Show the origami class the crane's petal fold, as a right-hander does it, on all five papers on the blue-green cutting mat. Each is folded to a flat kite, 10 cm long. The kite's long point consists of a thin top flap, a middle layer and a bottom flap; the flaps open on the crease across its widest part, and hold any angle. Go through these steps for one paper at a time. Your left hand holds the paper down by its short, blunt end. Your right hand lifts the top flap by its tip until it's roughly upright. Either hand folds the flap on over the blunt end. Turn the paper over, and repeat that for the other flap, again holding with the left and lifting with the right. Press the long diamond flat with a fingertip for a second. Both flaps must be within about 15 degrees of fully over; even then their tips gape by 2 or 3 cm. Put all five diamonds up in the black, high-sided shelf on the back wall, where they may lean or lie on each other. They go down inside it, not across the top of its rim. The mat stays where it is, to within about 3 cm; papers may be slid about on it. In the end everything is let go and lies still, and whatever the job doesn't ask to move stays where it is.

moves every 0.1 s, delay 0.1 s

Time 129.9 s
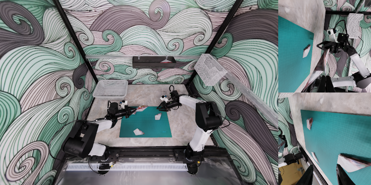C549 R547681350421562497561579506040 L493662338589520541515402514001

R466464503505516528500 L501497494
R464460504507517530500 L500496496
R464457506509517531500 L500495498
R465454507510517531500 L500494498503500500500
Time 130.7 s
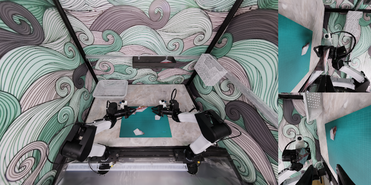C549 R530676344409531527529595490040 L493661336590519539515402514001

R489460506511510518500
R492470503509508515500
R493482496506507513500
R491486493505505511500
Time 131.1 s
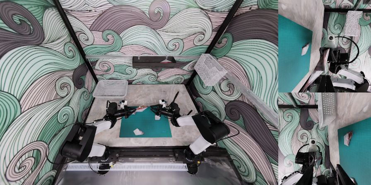C549 R526668345409516538515599494040 L493661336590519539515402513001

R492486493505505511500
R493484494506505511500
R494485494506504510500
R496487496505503508500
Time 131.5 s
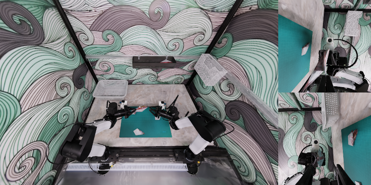C549 R523668343410510543508599493040 L493661336590519539515402513001

R498487497505501507500
R499488497505500506500
R498491496504499504500
R498492495504499504500
